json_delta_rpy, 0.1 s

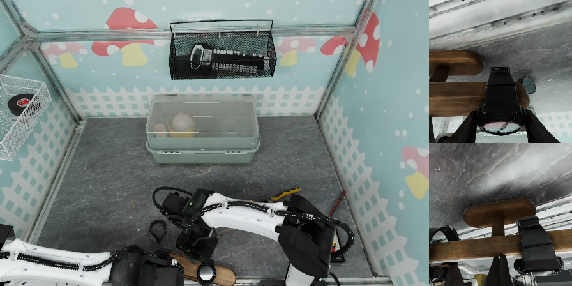R 78 -15 101, -31 13 -94, -42 -91 1, 0. L 75 84 103, 48 -8 -87, 23 97 4, 52. Camera -120 -71 886, 62 -1 -78, -1 -100 0

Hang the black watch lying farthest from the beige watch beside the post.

{"left": {"position": {"x": -1.5, "y": -5.9, "z": -0.2}, "rotation": {"roll": 0.2, "pitch": 0.1, "yaw": 0.1}, "grip": 0.49}}
